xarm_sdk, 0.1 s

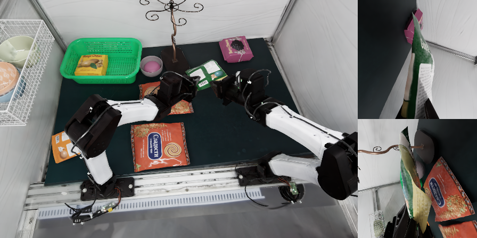R 325 -131 196, 75 53 -40, -35 -20 -92, 5. L 363 -78 177, 65 -71 -27, 37 -1 93, 18. Camera -158 37 830, 47 -3 -88, -8 -100 -1
right.set_servo_cartesian([325.3, -130.7, 196.3, -113.7, 2.1, -55.6])
right.set_gripper_position(42)
left.set_servo_cartesian([362.8, -78.0, 177.1, 106.1, 14.7, 46.7])
left.set_gripper_position(169)

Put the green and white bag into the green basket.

right.set_servo_cartesian([324.5, -127.9, 198.0, -113.4, 0.6, -54.1])
right.set_gripper_position(0)
left.set_servo_cartesian([361.9, -81.6, 173.5, 107.3, 15.6, 46.5])
left.set_gripper_position(0)
